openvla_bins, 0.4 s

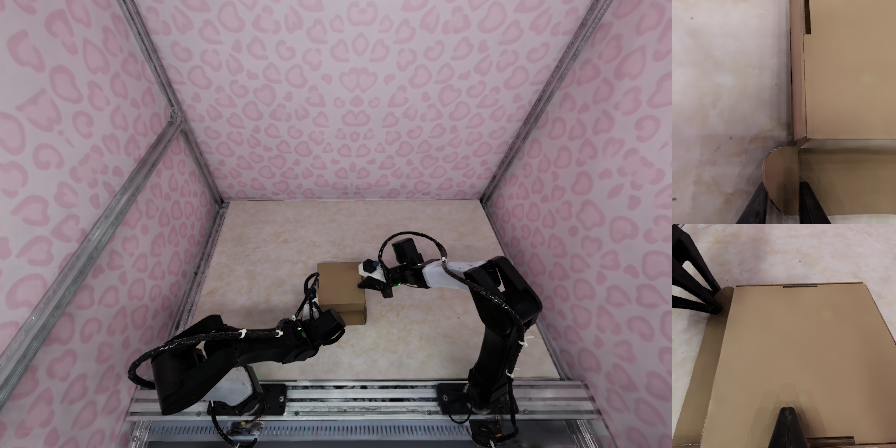R 84 200 907, -86 34 39, -1 -77 63, 0. L -64 300 875, 2 1 100, 100 -7 -2, 22. Camera 892, 0 -63 -77

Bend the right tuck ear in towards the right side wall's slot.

128 128 128 128 128 128 0 128 127 128 128 128 128 60
